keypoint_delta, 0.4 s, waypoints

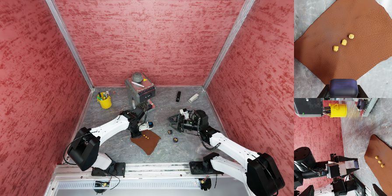R 156 680 373, -90 30 33, 29 95 -7, 65. L -49 783 333, 21 98 4, 23 -1 -97, 30. Camera 870, 1 77 64, 100 -1 0

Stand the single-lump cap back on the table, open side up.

R500500499498496500502505500 L494493513631413545633415523
